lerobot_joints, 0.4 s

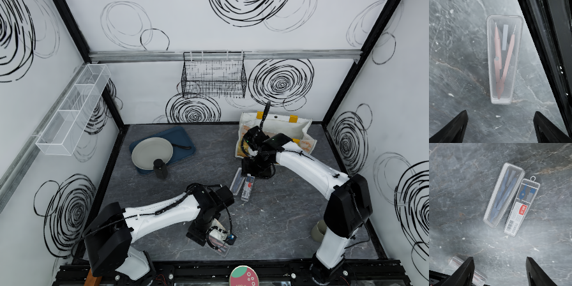R joints 31 103 90 -64 -7 34, 321 -81 150, 15 22 -96, -1 -97 -23, 58. L joints -58 86 59 -63 -1 63, 131 96 86, 0 1 -100, -86 50 1, 76. Camera -129 60 892, 64 -1 -77, -2 -100 0
{"right_j1.pos": 31.3, "right_j2.pos": 103.5, "right_j3.pos": 90.4, "right_j4.pos": -63.6, "right_j5.pos": -6.8, "right_j6.pos": 34.1, "right_grip.pos": 62, "left_j1.pos": -58.2, "left_j2.pos": 86.2, "left_j3.pos": 59.1, "left_j4.pos": -63.4, "left_j5.pos": -0.6, "left_j6.pos": 63.1, "left_grip.pos": 82}

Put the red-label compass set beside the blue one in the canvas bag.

{"right_j1.pos": 40.1, "right_j2.pos": 112.0, "right_j3.pos": 87.6, "right_j4.pos": -67.6, "right_j5.pos": -1.0, "right_j6.pos": 60.4, "right_grip.pos": 61, "left_j1.pos": -58.2, "left_j2.pos": 86.2, "left_j3.pos": 59.1, "left_j4.pos": -63.4, "left_j5.pos": -0.6, "left_j6.pos": 63.1, "left_grip.pos": 82}
